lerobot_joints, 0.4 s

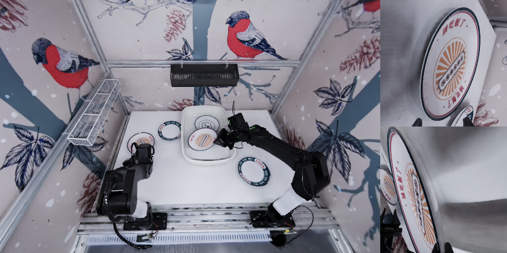R joints 28 94 74 -35 -20 62, 345 -53 170, 30 57 -77, -36 -68 -64, 4. L joints 3 83 24 21 -17 -104, 348 365 62, 74 33 -59, 54 24 81, 34. Camera -132 99 868, 65 -2 -76, -2 -100 0
{"right_j1.pos": 28.0, "right_j2.pos": 94.1, "right_j3.pos": 74.4, "right_j4.pos": -34.9, "right_j5.pos": -20.4, "right_j6.pos": 62.1, "right_grip.pos": 5, "left_j1.pos": 2.7, "left_j2.pos": 82.7, "left_j3.pos": 24.2, "left_j4.pos": 21.0, "left_j5.pos": -17.2, "left_j6.pos": -104.5, "left_grip.pos": 37}

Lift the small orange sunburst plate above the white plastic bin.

{"right_j1.pos": 24.9, "right_j2.pos": 107.0, "right_j3.pos": 81.8, "right_j4.pos": -36.7, "right_j5.pos": -24.1, "right_j6.pos": 51.3, "right_grip.pos": 0, "left_j1.pos": 2.7, "left_j2.pos": 82.7, "left_j3.pos": 24.2, "left_j4.pos": 21.0, "left_j5.pos": -17.2, "left_j6.pos": -104.5, "left_grip.pos": 36}
